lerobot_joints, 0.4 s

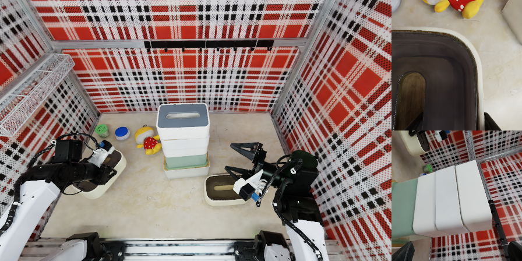R joints -8 41 37 -8 -69 -83, 220 -177 329, 48 87 -6, 27 -9 96, 95. L joints 5 61 51 -51 14 26, 263 285 171, 48 -20 -85, -42 -91 -3, 49. Camera -53 -65 795, 64 0 -77, -1 -100 -1
{"right_j1.pos": -7.8, "right_j2.pos": 40.6, "right_j3.pos": 37.3, "right_j4.pos": -7.6, "right_j5.pos": -69.1, "right_j6.pos": -83.4, "right_grip.pos": 100, "left_j1.pos": 5.2, "left_j2.pos": 61.3, "left_j3.pos": 51.2, "left_j4.pos": -51.1, "left_j5.pos": 14.0, "left_j6.pos": 26.3, "left_grip.pos": 52}

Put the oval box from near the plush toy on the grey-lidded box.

{"right_j1.pos": -2.6, "right_j2.pos": 40.5, "right_j3.pos": 35.0, "right_j4.pos": -0.3, "right_j5.pos": -65.8, "right_j6.pos": -84.4, "right_grip.pos": 100, "left_j1.pos": -2.6, "left_j2.pos": 54.8, "left_j3.pos": 55.9, "left_j4.pos": -60.8, "left_j5.pos": 15.5, "left_j6.pos": 27.7, "left_grip.pos": 8}
